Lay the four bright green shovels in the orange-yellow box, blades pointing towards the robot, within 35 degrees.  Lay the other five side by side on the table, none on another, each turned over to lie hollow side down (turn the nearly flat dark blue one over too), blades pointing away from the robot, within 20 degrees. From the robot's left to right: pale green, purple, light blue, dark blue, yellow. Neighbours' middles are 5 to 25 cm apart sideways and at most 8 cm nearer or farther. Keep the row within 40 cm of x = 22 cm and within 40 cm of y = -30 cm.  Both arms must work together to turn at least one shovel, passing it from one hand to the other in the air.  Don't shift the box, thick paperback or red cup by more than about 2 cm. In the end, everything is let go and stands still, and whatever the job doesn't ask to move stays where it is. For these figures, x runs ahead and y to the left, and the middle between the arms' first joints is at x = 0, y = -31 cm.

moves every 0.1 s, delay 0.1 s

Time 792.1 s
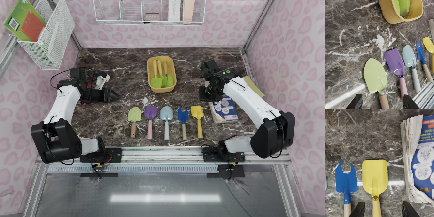C562 R554683360500597525600501495044 L442682361565571526576442471046

R504494504501497502500
R503495503501497502500
R501495502501497502500
R498495501501497503500
R497496501501498503500
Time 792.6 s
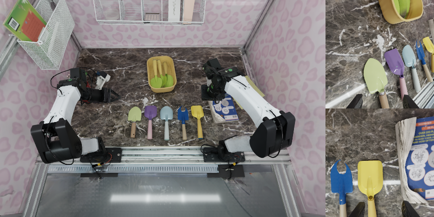C562 R556682361501597524600499496044 L442682361565571526576442471046

R497496501501498503500
R497496501501498503500
R498496501501498503500
R498497501501499502500
R498497501
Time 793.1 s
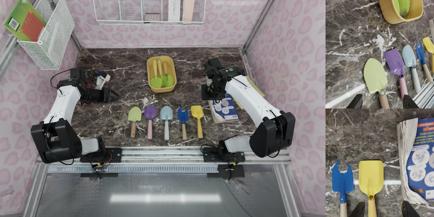C562 R556682361500597524600501498044 L442682361565571526576442471046

R498497501
R499498501
hold
hold
hold
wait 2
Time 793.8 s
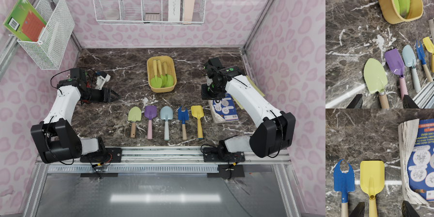C562 R556681362499597524600502498044 L442682361565571526576442471046

hold
hold
hold
hold
hold
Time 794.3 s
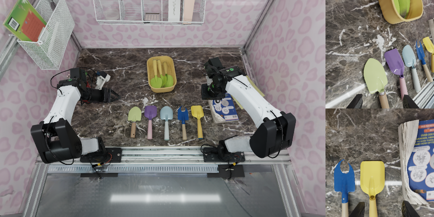C562 R556681362499597525600502498044 L442682361565571526576442471046

hold
hold
hold
hold
hold
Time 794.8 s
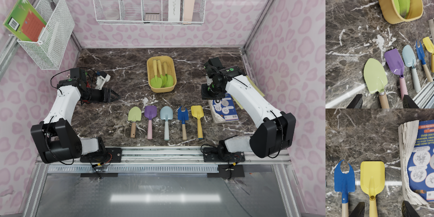C562 R556681362499597525600502498044 L442682361565571526576442471046

done
